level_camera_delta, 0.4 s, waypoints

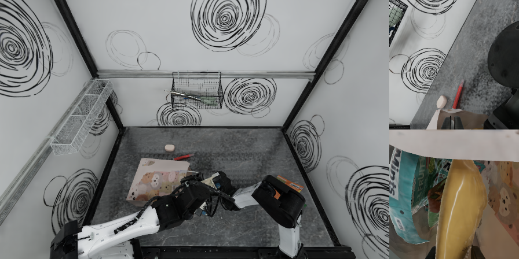R -37 782 340, -97 20 16, -23 -94 -26, 29. L 24 640 329, 28 39 88, 48 73 -48, 3. Camera 892, 0 74 67, 100 -1 0

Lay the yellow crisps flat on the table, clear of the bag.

R499500500500500500496 L499498501500500499497
